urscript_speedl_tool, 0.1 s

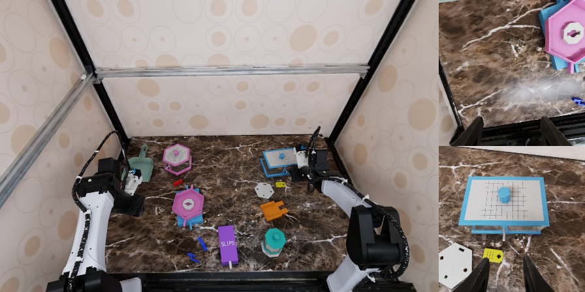R 320 784 572, -13 71 69, 98 1 18, 38. L -304 715 360, 4 97 24, 98 0 -18, 61. Camera 907, -1 74 67, 100 1 0

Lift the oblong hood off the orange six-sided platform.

speedl(in_tool([0.026, -0.012, 0.088, 0.00, 0.23, 0.01]), a=5) # right
rq_move(153) # right
speedl(in_tool([0.000, 0.000, 0.000, 0.00, 0.00, 0.00]), a=5) # left
rq_move(92) # left
